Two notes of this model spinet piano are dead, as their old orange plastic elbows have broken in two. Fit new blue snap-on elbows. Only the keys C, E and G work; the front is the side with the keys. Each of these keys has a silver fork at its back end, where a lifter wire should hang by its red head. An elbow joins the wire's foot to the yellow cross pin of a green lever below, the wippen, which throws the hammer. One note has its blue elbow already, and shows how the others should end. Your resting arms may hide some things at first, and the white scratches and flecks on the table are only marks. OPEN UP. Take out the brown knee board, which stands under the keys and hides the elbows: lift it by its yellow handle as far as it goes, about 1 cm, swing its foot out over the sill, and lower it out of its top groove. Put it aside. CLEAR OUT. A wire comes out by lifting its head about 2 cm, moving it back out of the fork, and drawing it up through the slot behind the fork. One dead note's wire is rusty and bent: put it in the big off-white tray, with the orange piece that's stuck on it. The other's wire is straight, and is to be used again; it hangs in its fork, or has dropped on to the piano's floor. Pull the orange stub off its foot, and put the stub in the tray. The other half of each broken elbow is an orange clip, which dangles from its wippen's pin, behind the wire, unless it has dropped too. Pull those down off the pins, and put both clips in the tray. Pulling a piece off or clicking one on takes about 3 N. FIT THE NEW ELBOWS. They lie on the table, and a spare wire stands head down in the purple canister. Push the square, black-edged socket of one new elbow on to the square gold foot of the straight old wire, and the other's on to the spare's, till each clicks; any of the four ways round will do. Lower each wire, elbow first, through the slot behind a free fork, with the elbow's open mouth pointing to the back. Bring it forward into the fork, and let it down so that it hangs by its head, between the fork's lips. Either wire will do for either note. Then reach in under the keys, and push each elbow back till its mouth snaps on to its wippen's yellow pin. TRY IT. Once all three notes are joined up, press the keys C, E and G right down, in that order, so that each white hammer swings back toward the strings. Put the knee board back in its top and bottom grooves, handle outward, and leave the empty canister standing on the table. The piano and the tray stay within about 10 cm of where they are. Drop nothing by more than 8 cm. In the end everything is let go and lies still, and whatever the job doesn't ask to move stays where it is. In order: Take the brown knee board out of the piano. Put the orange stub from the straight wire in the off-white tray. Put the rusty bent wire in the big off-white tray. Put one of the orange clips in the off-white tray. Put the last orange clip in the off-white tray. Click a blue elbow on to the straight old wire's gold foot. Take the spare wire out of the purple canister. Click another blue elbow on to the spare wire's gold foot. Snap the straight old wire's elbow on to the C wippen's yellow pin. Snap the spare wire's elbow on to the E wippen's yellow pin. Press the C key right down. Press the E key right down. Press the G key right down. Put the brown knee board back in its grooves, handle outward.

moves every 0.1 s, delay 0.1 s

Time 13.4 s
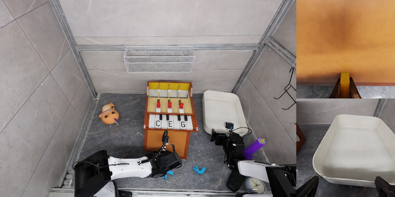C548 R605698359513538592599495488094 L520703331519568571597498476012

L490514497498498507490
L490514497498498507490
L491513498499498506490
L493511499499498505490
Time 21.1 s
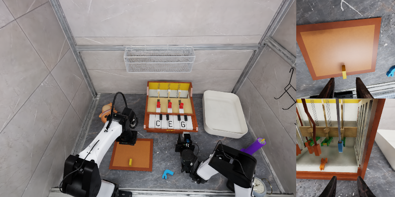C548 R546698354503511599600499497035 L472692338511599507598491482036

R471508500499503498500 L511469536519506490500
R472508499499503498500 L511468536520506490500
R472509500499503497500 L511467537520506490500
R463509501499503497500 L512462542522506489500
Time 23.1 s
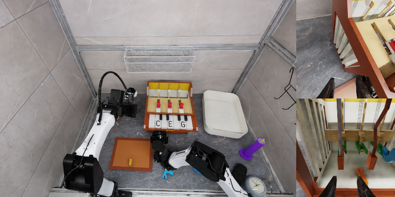C548 R513700367506508599600497494035 L483663377549567556585479452036

R498501500 L544457507530518496500
L543466497526517497500
L535466493523515498500
L527464494522512498500
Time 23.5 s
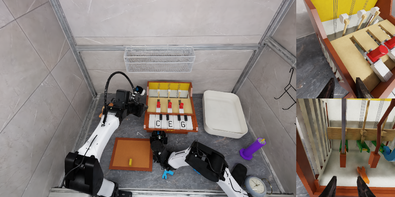C548 R512701367505509599600496495035 L494660378558557558577485437036

L523464495521510498500
L521468495519509498500
L517471497517507498500
L513471499516506498500
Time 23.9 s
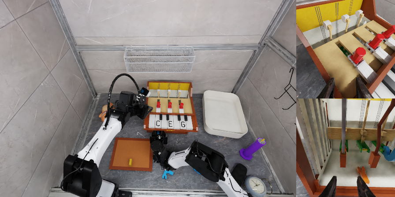C548 R512701367505509599600496495035 L501658374563552557571491430036

L512472500516505498500
L511472500515505498500
L511472500515505498500
L511472500515504498500
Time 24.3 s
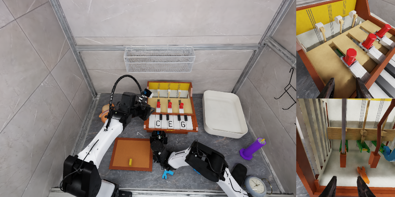C548 R512701367505509599600496495035 L504658373565551556568493427036

L508472501515503497500
L506472503514503497500
L503472505513502497500
L503472505513502497500
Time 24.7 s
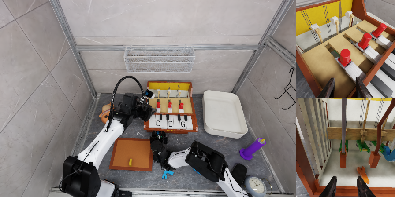C548 R512701367505509599600496495035 L505658372566551556567495426036

L503472505513502497500
L503472505513502497500
L503474505512502497500
L503479504509501497500
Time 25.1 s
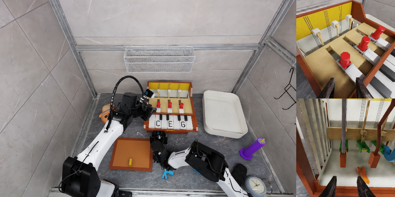C548 R512701367505509599600496495035 L505655372566548558567498425036

L502486503506501498500
L502492502503501498500
L501496501
L501498500
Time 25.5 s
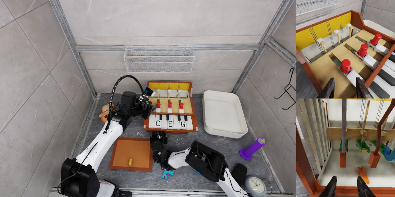C548 R512701367505509599600496495035 L506651373567542560566502425036

hold
hold
hold
R499499508501500501500
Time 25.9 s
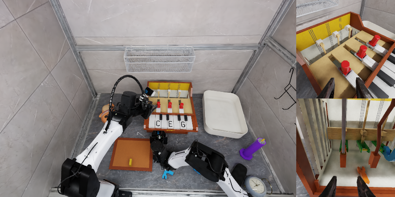C548 R512701367505509599600496495035 L506651373568542560565502424036

R498498515
R497497518
R499498514
R499499513
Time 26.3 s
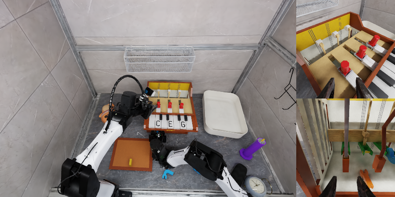C548 R511700370506508600600498494035 L506651373568542560565502424036

R498502510499498499500
R497502510
R497502510
R498502511
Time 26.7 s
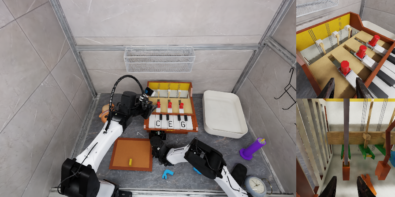C548 R510699373506508600600499494035 L506651373568542560565502424036

R497502511500498499500
R498503509
R498503506
R499502503
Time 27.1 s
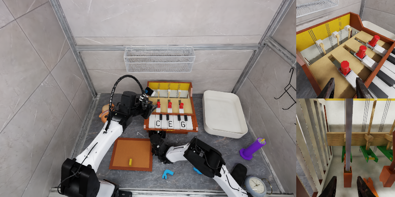C548 R510700376506507600600499494035 L506651373568542560565502424036

R498500502
R498500502
R499500502
R499500502
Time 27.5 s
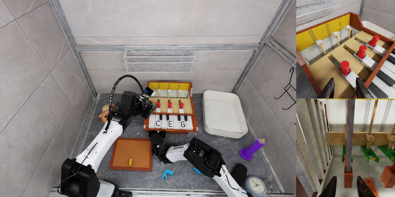C548 R510700376505508600600498495035 L506651373568542560565502424036

hold
hold
hold
hold
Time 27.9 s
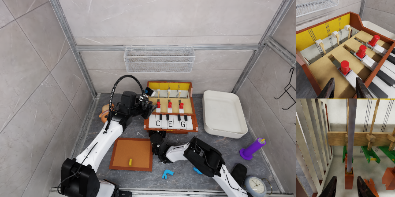C548 R510700377504508600600498496035 L506651373568542560565502424036

hold
R500500500500500500465
R500500500500500500465
R500500500500500500487
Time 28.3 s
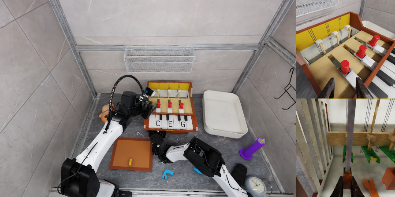C548 R510700377504508600600498496012 L506651373568542560565502424036

R500500500500500500490
R500500500500500500490
R500500500500500500490
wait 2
R501505499498500499490
R501510499497500497490
R502512499497500497490
R502515499496500495490
R502518498495500495490
R503520498495500494490
R503522498495500493490
R501522496493500497490
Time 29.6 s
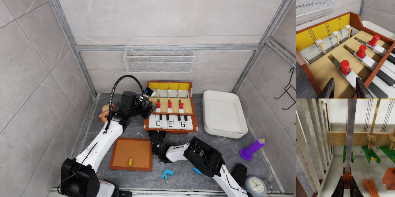C548 R510700377504508600600498496011 L506651373568542560565502424036

R500522494492500501490
R500522494492500501490
R502522494492500498490
R503522494493500495490
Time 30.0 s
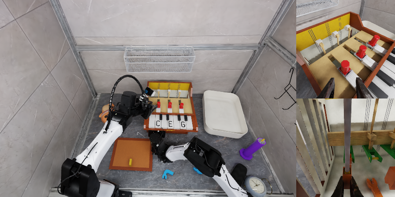C548 R509700377504508600600504496011 L506651373568542560565502424036

R504521494493500494490
R504521494493500493490
R504521494493500492490
R504521495493499492490
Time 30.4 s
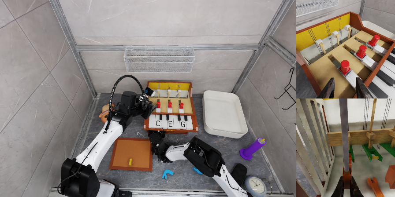C548 R509701377504509599600505495011 L506651373568542560565502424036

R504516495494499494490
R502508497497500497490
R499497499
R498492501502500503490
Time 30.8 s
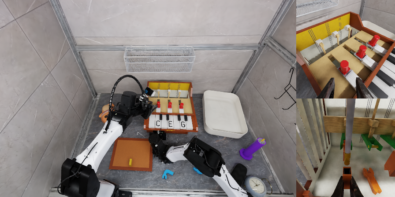C548 R511708376505517598600495496011 L506651373568542560565502424036

R498491501503500504490
R498491501503500504490
R498491501503500503490
R498492501502500503490
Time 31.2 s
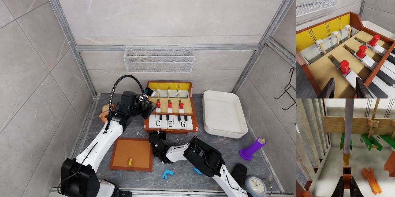C548 R511707376505517598600496496011 L506651373568542560565502424036

R499494500
R499496500
R499496500
R499497500
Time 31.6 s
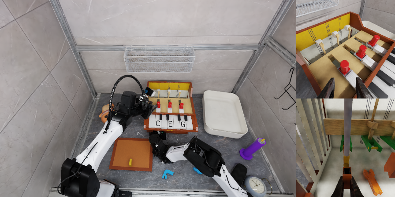C548 R511707376505516599600498496011 L506651373568542560565502424036

R499497500
R500497500
R500497500
R499497500
R499497500
R500497500
R499501490495500500490 L508505507
R498505481489500501490 L516509515501501500500
R502504468488499501490 L520511520
R509505458489499501490 L520510520503501499500
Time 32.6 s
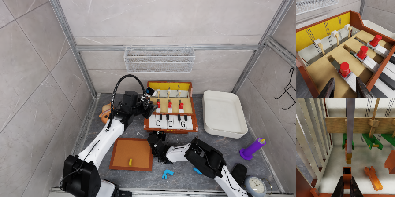C548 R509706373503520598600500496011 L509653375569543559565501424036

R516510454490500500490 L518504518505500499500
R529516465490499503490 L511496513506500498500
R541518476490499506490 L507492509506499498500
R549517485489498508490 L503491506505499498500
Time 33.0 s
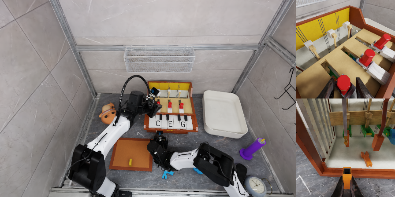C548 R512706359498529596600504501011 L513658379569543558564501423036

R536512494492498508490 L502492504504499499500
R532509497492497510490 L502494503503500499500
R531509496492495511490 L502495502
R540512493490494512490 L502496502
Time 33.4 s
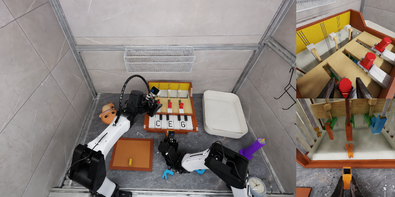C548 R525708356495537593599512501011 L514656380569541559564502423036

R531509496493495510490 L501498501
R529504497493495510490
R529501496492494510490
R537500493491493510490
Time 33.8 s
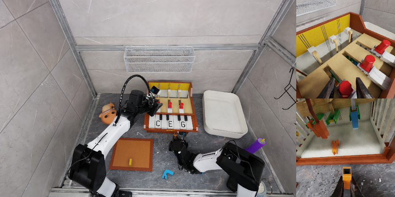C548 R537710355488543589598522502011 L514655380570540560564503423036

R529500495493495508490
R528499495492495506490
R528498494491494505490
R536495492489493504490
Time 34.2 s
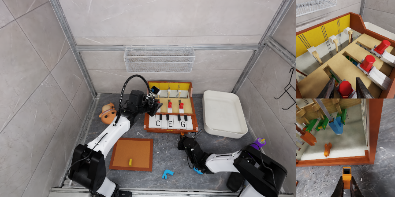C548 R548706355481546587595532504011 L514655380570540560564503423036

R530500493490495502490
R526501491489494500490
R526503489488493498490
R533497489487493497490
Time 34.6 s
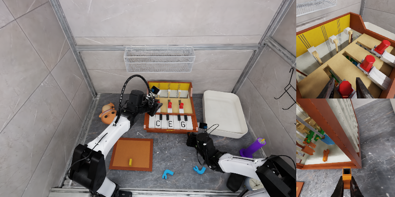C548 R558699355476548584592540503011 L514655380570540560564503423036

R528500491489495497490
R524501493488493496490
R524499498487492495490
R530490501487492496490
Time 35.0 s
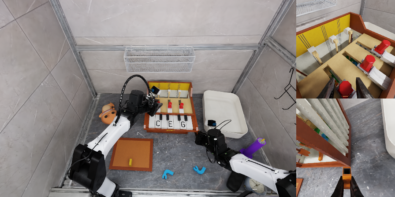C548 R568695355475555580592540501011 L514655380570540560564503423036

R524491501490494497490
R521498502488492495490
R523507506485491494490
R529508512483490493490
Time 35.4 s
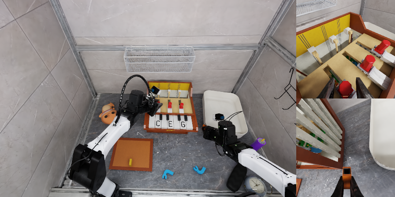C548 R578688358475560575592539500011 L514655380570540560564503423036

R524510509486492494490
R520517508485491493490
R519523511483490492490
R525524519482490491490
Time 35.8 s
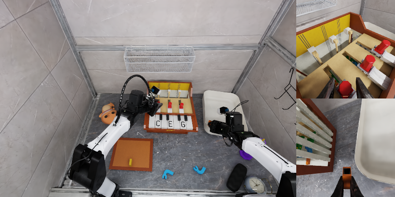C548 R587687364476570568594533499011 L514655380570540560564503423036

R522520514486493493490
R520521512486492492490
R519524513484492492490
R523527522483491491490
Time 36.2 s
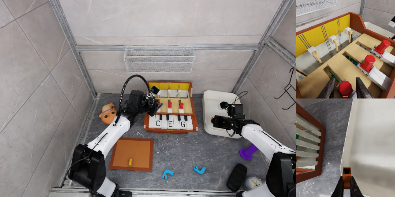C548 R595690372479579558597526499011 L514655380570540560564503423036

R519525513485493493490
R521529510485494492490
R522532510484494492490
R525533516483494491490
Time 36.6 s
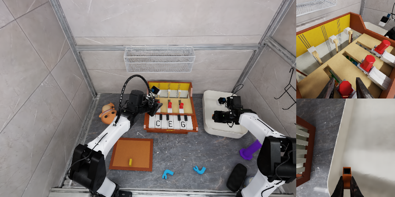C548 R601694381482585549598519502011 L514655380570540560564503423036

R523531510485495493490
R516534499487496495490
R508535491490496497490
R505535492491497498490
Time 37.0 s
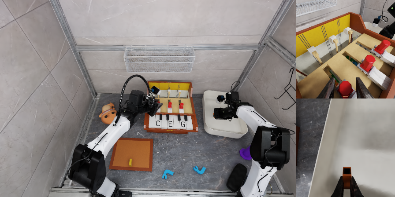C548 R606700387487590541599513504011 L514655380570540560564503423036

R505535493492498499490
R505536494493498499490
R505534494494498499490
R505532493494498499490
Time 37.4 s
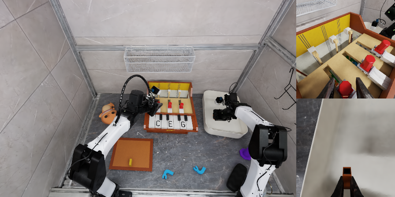C548 R607704387487591539599512505011 L514655380570540560564503423036

R505531493494499499490
R505531493493499500490
R505532493493499500490
R504529492493499500490
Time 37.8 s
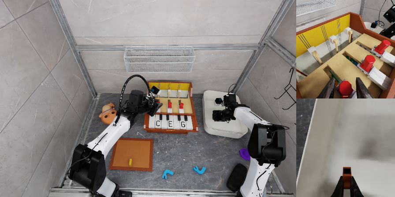C548 R607707388488591539599511505011 L514655380570540560564503423036

R504525492494499500490
R503522491494499500490
R503522491494499500490
R503522490494499500490
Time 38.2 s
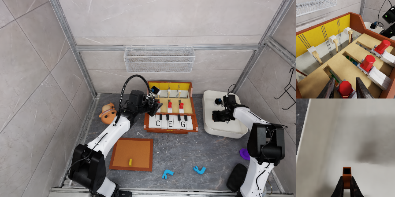C548 R607708388488591539599511505011 L514655380570540560564503423036

R503522490494499500490
R503520491494499500490
R502513494496499500490
R501505496
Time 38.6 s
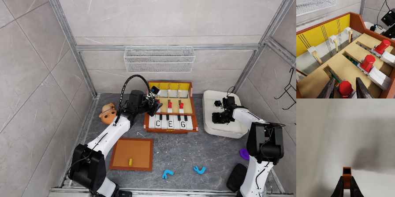C548 R608713387488593535599511505011 L514655380570540560564503423036

R499500497
R499499498
R499498499
R499498499
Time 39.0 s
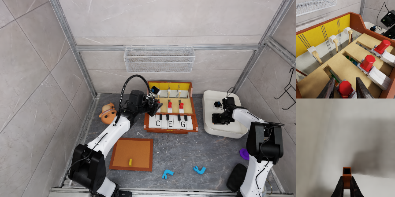C548 R608714386488593534599511506011 L514655380570540560564503423036

R499498499
R499498500
R500498500
R500498500
R500497501
R499498501
R500498501
R500497501
R500498501
R500497501
R500498501
R500498501
R500498501500500500525 L500500500500500500464
R500498501500500500525 L500500500500500500464
R500498501500500500520 L500500500500500500485
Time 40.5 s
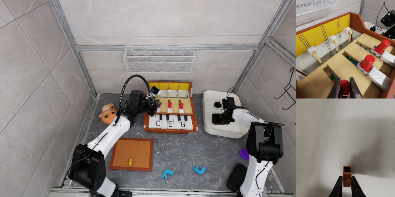C548 R608714385488594533599511506025 L514655380570540560564503423016

R500497502 L500500500500499500485
R500497502 L500500500500499500485
R500497502
R500497503
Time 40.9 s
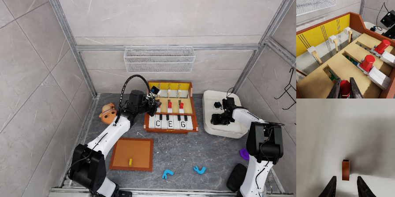C548 R608714385488594532599511506035 L514655380570540559564503423017

R498482502
R497468501502500500500
R495458499
R489454493504499501500 L500489500
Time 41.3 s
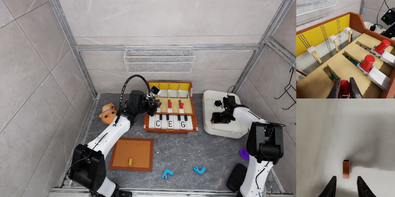C548 R608710386488594533599511506035 L514655380570540560564503423017

R482455489505498501500 L500477500
R476460485506497501500 L500466500
R470465483506496502500 L500458502
R469471481505496502500 L501464512
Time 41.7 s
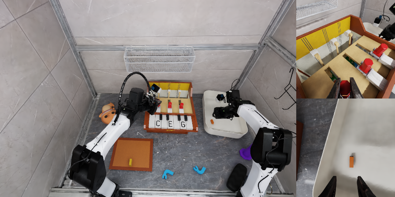C548 R604693385487590542599510509035 L514650381569540560565503424017

R471474481504497502500 L502477522
R471475482505497502500 L501475518502501501490
R471475482505498502500 L501465507507502500490
R472474482506498502500 L499447495509502499490
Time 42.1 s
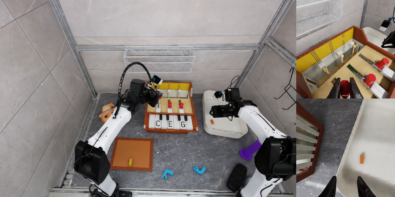C548 R595682381484586548598510515035 L515642386568540561565504424017

R473473484506498502500 L498433491510502499490
R474473484506498501500 L497426490508502499490
R474474485506498501500 L496431490505501500490
R474475485506499501500 L496449478
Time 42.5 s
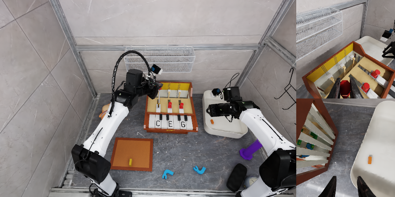C548 R586670376479581555597511521035 L515621385570531565565510425017

R475474485506499501500 L496466466497501502490
R475474486507500500500 L491481459492496498490
R475472488507500500500 L484481458491490493490
R474471489508501500500 L477478464492485487490
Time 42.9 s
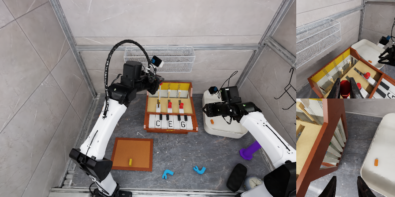C548 R576661371475577559596510527035 L515611378569533564566508425017

R473469491509502500500 L474478473493482484490
R470471493511505500500 L474484483493481483490
R468472495512507500500 L476488491493481482490
R466476498512509500500 L475489491493481481490
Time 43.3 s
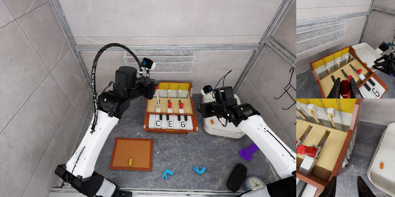C548 R565653367474572564595508530035 L508607368562531572577493437017

R466478503513512500500 L472486489494480480490
R466481506514514500500 L469483484496480480490
R465485509515516501500 L466481482497480479490
R464494513514519500500 L463484480497480479490
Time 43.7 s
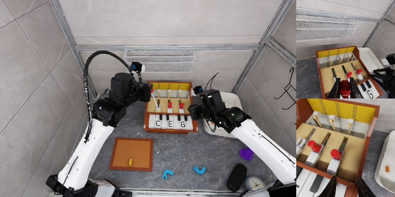C548 R551647363477566572596503527035 L500608365552530580585475455017

R463500516513521500500 L462486480497480480490
R466501516513521500500 L463489481497481481490
R472500515512520501500 L466491484497483483490
R480497513512518501500 L470494486497485486490
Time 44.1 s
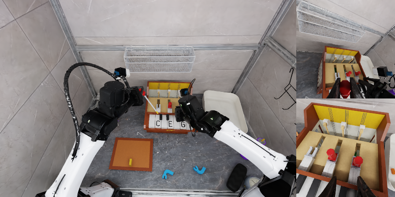C548 R537649364488560579599498517035 L490606358541526587586458472017

R490495512510515502500 L480497491497490490490
R491496510509513502500 L482499493497491492490
R491498509507511501500 L483500493497492493490
R488500508507510501500 L483500492498493494490
